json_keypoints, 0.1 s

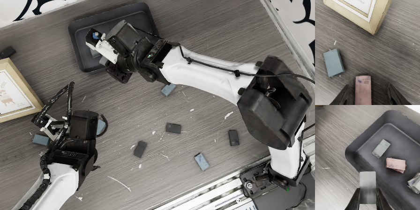R 466 1 84, 49 42 -76, 63 -77 -2, 21. L 346 203 24, 58 33 -74, 50 -86 0, 55. Camera 147 -5 760, 22 -10 -97, -40 -92 0
{"right": {"points": [406.9, -49.6, 175.2, 452.8, 16.5, 83.8, 478.9, -15.3, 83.2]}, "left": {"points": [276.5, 163.1, 113.1, 365.1, 170.7, 24.2, 327.3, 235.7, 23.9]}}

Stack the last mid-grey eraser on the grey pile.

{"right": {"points": [436.3, -20.9, 176.8, 504.6, 29.1, 90.4, 517.9, 1.2, 90.2]}, "left": {"points": [273.4, 168.0, 108.8, 359.1, 175.4, 16.8, 320.2, 241.1, 17.6]}}
